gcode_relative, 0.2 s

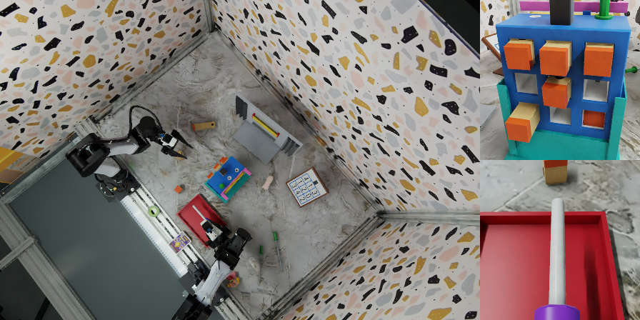R 163 -120 72, -2 85 -53, 100 3 1, 22. L 288 152 173, 35 -94 -4, -94 -35 0, 43. Camera 289 -169 1508, 10 12 -99, 76 -65 0

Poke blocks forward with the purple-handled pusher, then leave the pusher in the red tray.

T1 G91 G1 X-4.8 Y2.5 Z-13.1 A-0.3 B0.0 C0.5 S0.0
T2 G91 G1 X0.0 Y0.0 Z0.0 A0.0 B0.0 C0.0 S44.0
